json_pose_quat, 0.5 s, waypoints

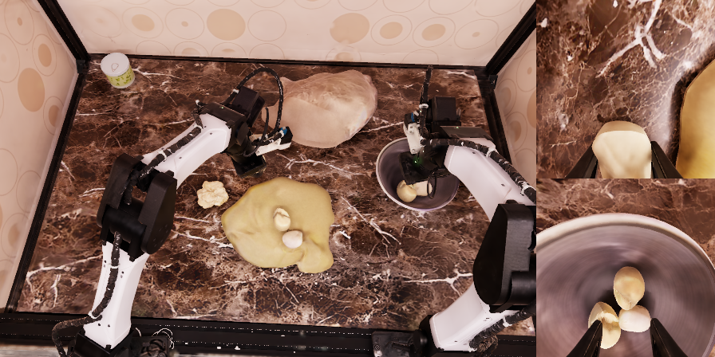R 379 -341 73, 25 -16 -96, 14 -97 20, 45. L 426 33 17, 8 -26 -96, -94 -34 1, 45. Camera -2 8 866, 42 -1 -91, -1 -100 0
{"right": {"position": [0.379, -0.341, 0.073], "rotation": [0.089, 0.985, 0.084, 0.118], "gripper": 0.045}, "left": {"position": [0.426, 0.033, 0.017], "rotation": [0.082, 0.810, -0.571, 0.109], "gripper": 0.045}}

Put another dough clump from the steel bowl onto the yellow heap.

{"right": {"position": [0.396, -0.346, 0.070], "rotation": [0.092, 0.983, 0.070, 0.144]}, "left": {"position": [0.427, 0.033, 0.018], "rotation": [0.078, 0.809, -0.572, 0.110], "gripper": 0.044}}
